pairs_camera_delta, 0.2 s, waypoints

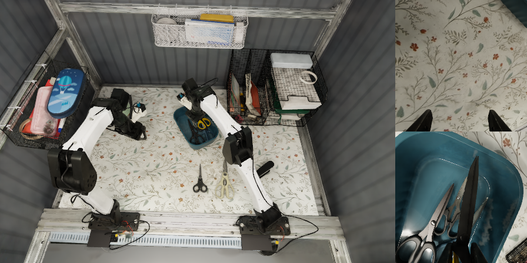R -6 -74 1067, -7 26 96, 66 -71 24, 19. L -257 16 948, 25 41 88, 88 28 -38, 60. Camera 963, 0 -53 -85

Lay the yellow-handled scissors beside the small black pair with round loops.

R: position x=-3 y=-16 z=-20 rotation rx=+2.8 ry=-1.7 rz=+1.1 grip=-6 | L: position x=+0 y=+0 z=+0 grip=+1
